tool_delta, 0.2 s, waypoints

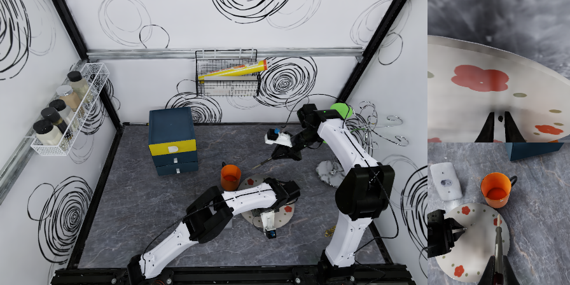R 240 678 504, -59 80 3, 6 1 100, 9. L 191 867 377, -7 96 28, -98 -2 -19, 14. Camera 886, 1 77 64, 100 -1 0

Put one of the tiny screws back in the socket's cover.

R500500500500500500491 L497500503500500499501
